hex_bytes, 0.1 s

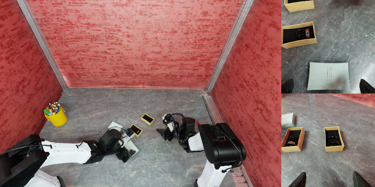R 125 754 470, -68 41 62, 68 1 74, 63. L -70 760 357, 54 71 45, 64 0 -77, 95. Camera 815, 0 71 71, 100 0 0

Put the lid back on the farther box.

8008008008008008005557F280180F800800800001
